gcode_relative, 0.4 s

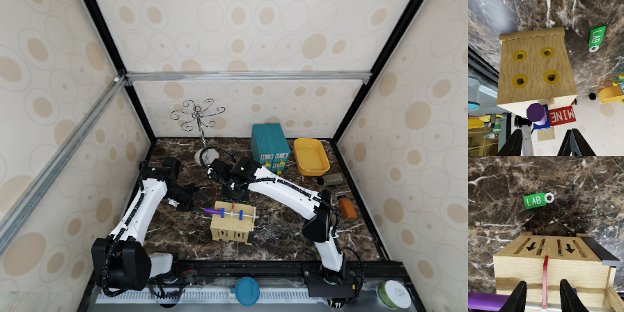R 228 67 197, 22 7 -97, -11 -99 -9, 33. L 200 187 190, 1 -62 -78, 98 -14 12, 44. Camera -137 68 883, 65 0 -76, 0 -100 1

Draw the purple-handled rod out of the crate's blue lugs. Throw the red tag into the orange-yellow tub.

T1 G91 G1 X0.0 Y0.0 Z0.0 A0.0 B0.0 C0.0 S31.7
T2 G91 G1 X0.0 Y-0.4 Z-0.2 A0.1 B-0.4 C-0.3 S44.3
